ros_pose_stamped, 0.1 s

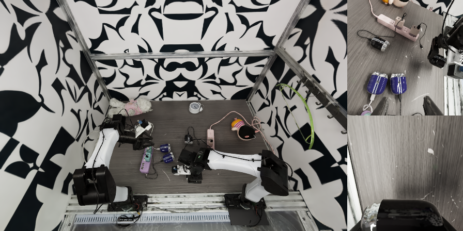R 124 -32 69, 2 11 -99, 100 1 2, 71. L 252 181 218, 9 -86 -51, -92 -26 28, 39. Camera -121 67 901, 62 -1 -78, -1 -100 0
right_pose: {position: {x: 0.1236, y: -0.0322, z: 0.0689}, orientation: {x: -0.702, y: -0.710, z: -0.043, w: 0.032}}
right_gripper: {position: 0.0707}
left_pose: {position: {x: 0.2523, y: 0.1814, z: 0.2176}, orientation: {x: 0.732, y: -0.468, z: 0.309, w: 0.387}}
left_gripper: {position: 0.0389}

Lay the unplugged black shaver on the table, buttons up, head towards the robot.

right_pose: {position: {x: 0.1111, y: -0.0540, z: 0.0325}, orientation: {x: -0.709, y: -0.705, z: 0.004, w: -0.002}}
right_gripper: {position: 0.0500}
left_pose: {position: {x: 0.2316, y: 0.1909, z: 0.2118}, orientation: {x: 0.703, y: -0.565, z: 0.304, w: 0.308}}
left_gripper: {position: 0.0376}
